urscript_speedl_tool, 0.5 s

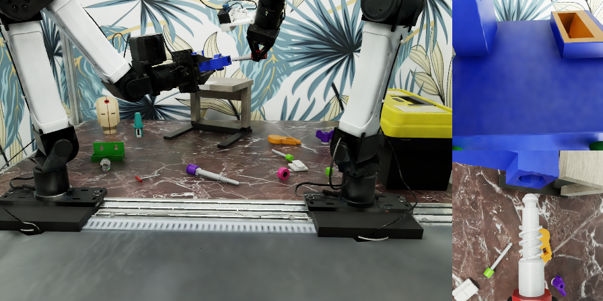R 81 67 938, -14 84 52, 32 -46 83, 22. L -44 95 955, 66 -12 74, -19 -98 1, 26. Camera 354, 0 32 95, 100 0 0

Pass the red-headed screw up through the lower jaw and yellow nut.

speedl(in_tool([0.024, 0.000, 0.016, -0.01, 0.02, 0.01]), a=5) # right
rq_move(255) # right
speedl(in_tool([0.000, 0.000, 0.000, 0.00, 0.00, 0.00]), a=5) # left
rq_move(255) # left
